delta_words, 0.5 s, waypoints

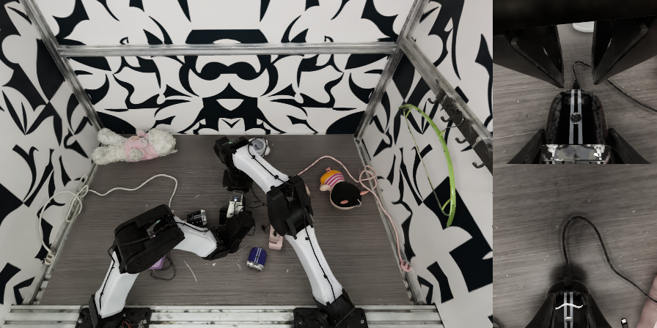R -20 835 547, 7 99 8, 99 -7 -11, 31. L -30 867 491, 10 43 90, 99 2 -12, 57. Camera 891, 0 78 63, 100 0 0

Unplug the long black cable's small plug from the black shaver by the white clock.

R right 0 tipaway 0 close 1 L down 5 near 3 tipaway 1 ccw 1 close 41
